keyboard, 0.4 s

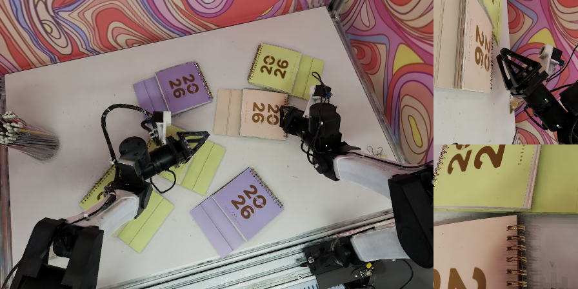R 216 753 327, -23 60 76, 89 45 -8, 50. L -40 687 220, 84 19 51, 23 -97 -1, 61. Camera 790, 0 96 29, 100 0 0

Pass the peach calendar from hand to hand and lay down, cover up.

R> f6 x1 L> x1
